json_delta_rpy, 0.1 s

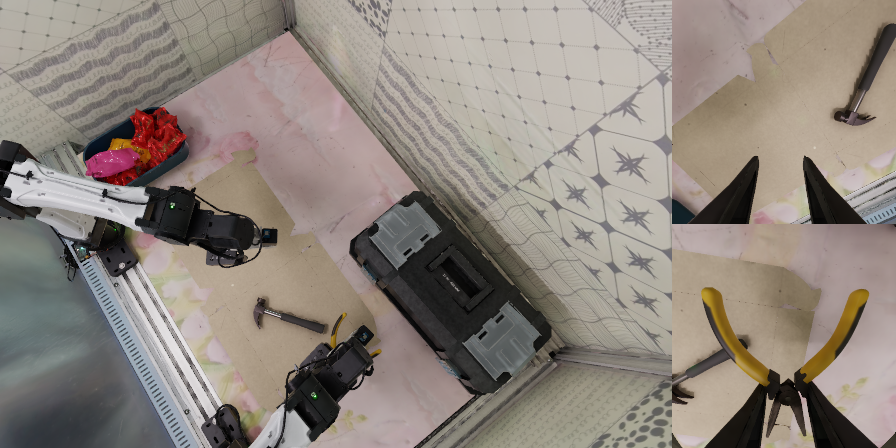R 285 -272 77, 21 5 -98, 15 -99 -2, 41. L 267 47 119, 21 -14 -97, -58 -81 0, 48. Camera 329 -209 938, 16 21 -96, 80 -60 1

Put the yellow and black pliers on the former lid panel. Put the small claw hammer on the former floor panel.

{"right": {"position": {"x": -2.1, "y": 23.4, "z": 0.4}, "rotation": {"roll": -0.1, "pitch": 0.0, "yaw": 2.6}, "grip": 0.20}, "left": {"position": {"x": 6.7, "y": 29.9, "z": 4.7}, "rotation": {"roll": -0.5, "pitch": -0.4, "yaw": 3.5}}}
